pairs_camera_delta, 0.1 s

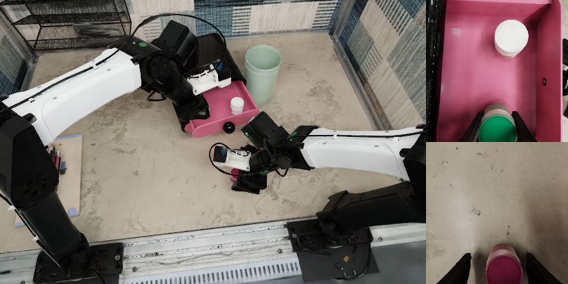R 66 94 748, -49 40 78, 13 -84 52, 64. L -26 -80 686, 46 30 84, 36 79 -49, 32. Camera 714, 0 -51 -86

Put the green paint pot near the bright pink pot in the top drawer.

R: position x=+0 y=-3 z=+3 rotation rx=+0.5 ry=+0.7 rz=+0.8 grip=-22 | L: position x=+0 y=+5 z=+3 rotation rx=-0.3 ry=-0.1 rz=+0.1 grip=-32
